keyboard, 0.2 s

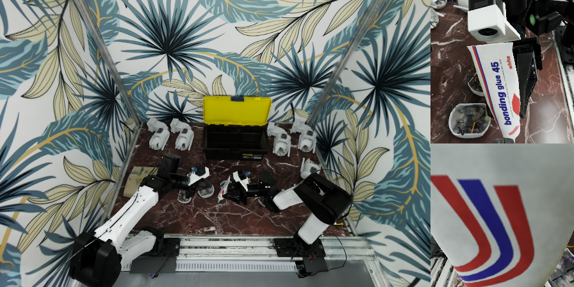R 47 754 319, -100 9 -4, -1 31 95, 33. L -26 685 320, 90 42 7, 10 -5 -99, 0. Camera 884, 0 79 62, 100 0 0

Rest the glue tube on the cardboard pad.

R> a7 f1 q1 x10 L> a5 r2 w3 k1 q1
